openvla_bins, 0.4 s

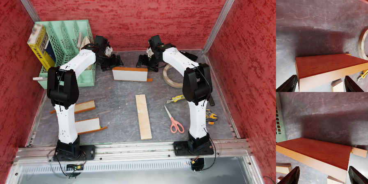R 33 -149 936, -47 22 85, 87 25 42, 77. L -133 -159 941, 44 14 89, 88 -25 -40, 77. Camera 848, 1 -53 -85

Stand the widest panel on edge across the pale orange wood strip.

128 128 128 128 128 128 216 127 140 128 128 127 129 215
